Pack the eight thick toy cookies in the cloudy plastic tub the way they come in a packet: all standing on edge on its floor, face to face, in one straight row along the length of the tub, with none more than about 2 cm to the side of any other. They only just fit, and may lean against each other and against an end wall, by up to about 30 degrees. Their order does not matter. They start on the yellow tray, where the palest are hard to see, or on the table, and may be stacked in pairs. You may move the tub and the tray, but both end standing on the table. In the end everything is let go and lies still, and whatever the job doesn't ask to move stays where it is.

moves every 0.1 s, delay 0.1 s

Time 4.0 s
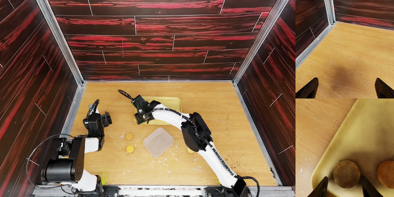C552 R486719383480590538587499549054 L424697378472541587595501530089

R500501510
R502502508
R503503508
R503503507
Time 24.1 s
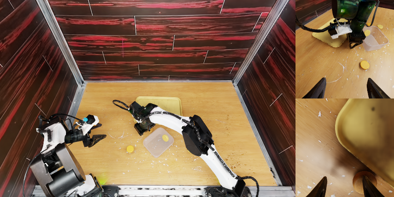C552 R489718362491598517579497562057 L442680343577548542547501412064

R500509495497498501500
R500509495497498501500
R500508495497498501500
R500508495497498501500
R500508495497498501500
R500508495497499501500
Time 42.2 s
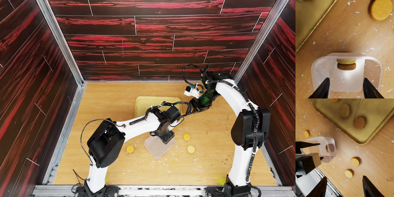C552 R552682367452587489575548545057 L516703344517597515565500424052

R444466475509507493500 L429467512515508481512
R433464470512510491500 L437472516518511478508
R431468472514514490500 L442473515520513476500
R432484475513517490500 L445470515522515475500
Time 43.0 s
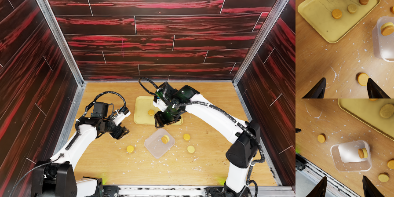C552 R509675344471596504586524546057 L463689353550578538565495424064

R437540494515520493500 L454470503524521477500
R440547495515519494500 L467472501522520480500
R443547494516518496500 L476470502521518483500
R445547496516516498500 L494473497517515488500
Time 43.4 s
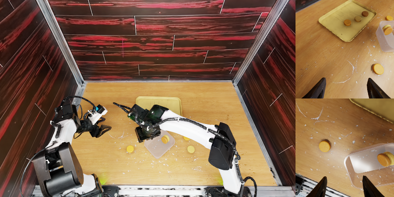C552 R490692337486598514592507538057 L443686357567561543557495418064

R448548496515514499500 L504477496513511491500
R457541499513512501500 L509482495509507493500
R466533501512511502500 L507484497506505495500
R479515505510509503500 L505486499505503495500
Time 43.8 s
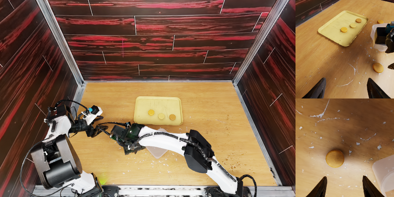C552 R476710332495597523595498531057 L441683357574553542549500413064

R485500509509507505500 L504487500504502496500
R490493509507505505500 L502490501503501496500
R491492508506504505500 L501493501502500498500
R492492507506504504500 L500495501
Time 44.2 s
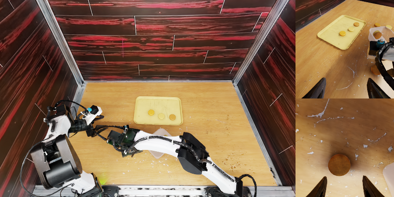C552 R474714332496596526596496528057 L442681356577549542547501412064

R492492507506503504500
R493493506505503503500
R495496503503501502500
R497497500
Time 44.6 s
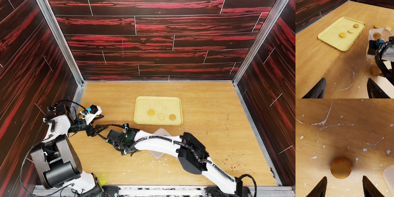C552 R472713334495595531597498525057 L443680356577548542547501412064

hold
hold
hold
hold
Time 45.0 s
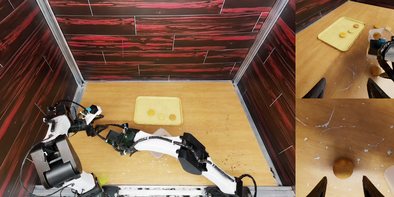C552 R471712334494595532597498525057 L443680356577548542547501412064

hold
R499510501
R496519503
R496523505
R497527505
R499523505
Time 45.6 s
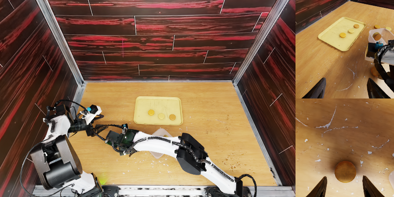C552 R470715334493594532597499525057 L443680356577548542548501412064

R500517505
R501511504
R502510502
R503510501
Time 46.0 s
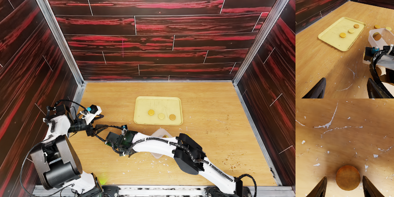C552 R469718335492594532597499524057 L443680357577548542548501412064

R504510501
R505510501
R505510502
R504510501
R504509500
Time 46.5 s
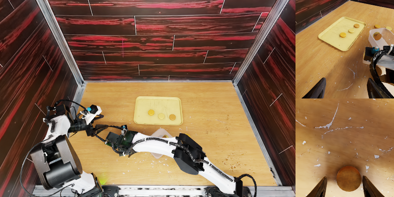C552 R469718335492594532597499525057 L442680357577548542548501412064

R504506501
R502502500
hold
hold
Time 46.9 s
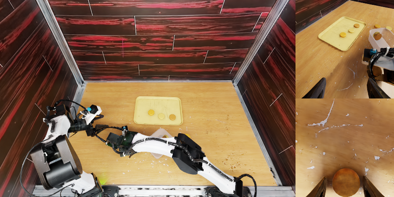C552 R470720335494595532597498525057 L442680357577548542548501412064

hold
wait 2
R500499499499500501476
R500499499499500501476
R500499499500500500487
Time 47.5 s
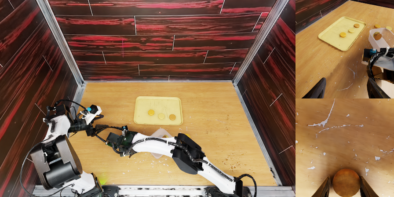C552 R470720335494595532597498525043 L442680357577548542548501412064

R501498499500500500493
R501499500500500500493
R501499500500500500493
R501486500499500501490
R501474499
R501457499498499503504
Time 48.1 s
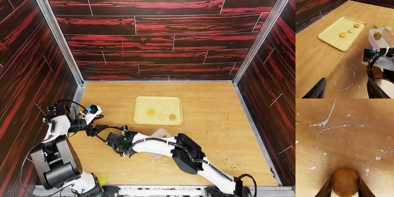C552 R470720335494595531597498525040 L442680357577548542548501412064

R499440500498499505500
R502426504498498511500
R508416507498497516490
R530428511494495523490 L513501498
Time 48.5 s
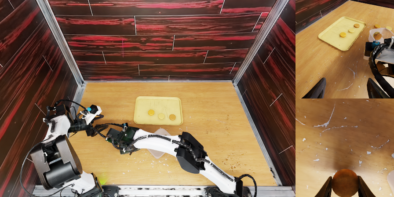C552 R471711335492596527597501526040 L442680357577548542548501412064

R547447515491493528504 L525501497
R554465519490491533500 L546504493
R544469523491489538500 L561506492
R534467523492487542490 L568508494498498498500
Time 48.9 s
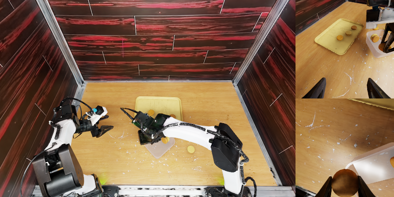C552 R495699339474595515595522524040 L452679354577548541545503411064

R531464520493484544490 L567506500498495498500
R531462518495484544504 L566505505499492498500
R533462516496483543500 L566504508499490499500
R524464510498483537500 L566503509500489499500
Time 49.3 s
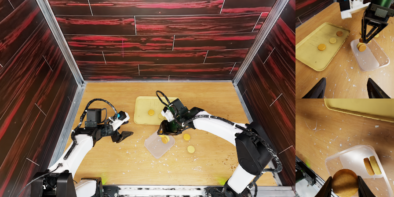C552 R515696347442582503581556520040 L478682347580549534539501408064

R517466506500484532490 L566502510501488498500
R503471498502486523490 L566503511502487498500
R494479491501488515504 L566507511501487498500
R490485491501491510500 L560507516502488498500
